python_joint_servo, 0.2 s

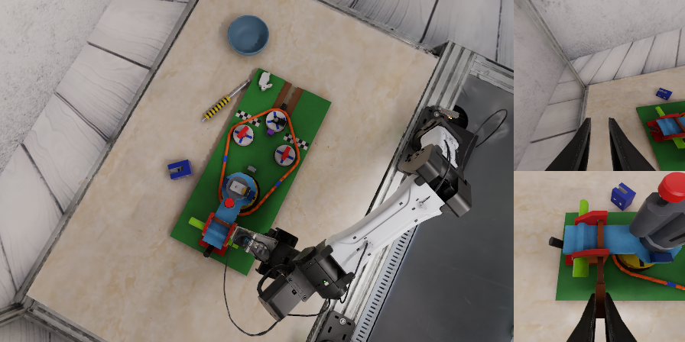R joints 67 132 115 -56 34 62, 287 131 102, 61 1 -79, 0 -100 -2, 12. L joints 10 55 60 -25 5 18, 330 351 338, 94 8 -34, -2 -96 -27, 23. Camera 318 72 845, 6 -12 -99, -89 -46 0
right.servo_j([1.177, 2.306, 2.012, -0.971, 0.589, 1.076])
right.gripper.move(0.012)
left.servo_j([0.174, 0.962, 1.051, -0.444, 0.085, 0.320])
left.gripper.move(0.023)

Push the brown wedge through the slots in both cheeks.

right.servo_j([1.181, 2.304, 2.018, -0.978, 0.589, 1.078])
right.gripper.move(0.009)
